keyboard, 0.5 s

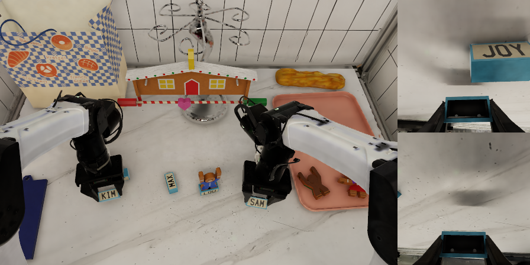R 145 660 252, -11 96 -26, 98 7 -16, 47. L -215 677 272, 6 95 -31, 97 2 26, 47. Camera 714, 1 83 56, 100 -1 0

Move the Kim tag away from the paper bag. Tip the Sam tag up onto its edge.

R> a1 f20 k2 e1 l1 x44 L> f6 x45
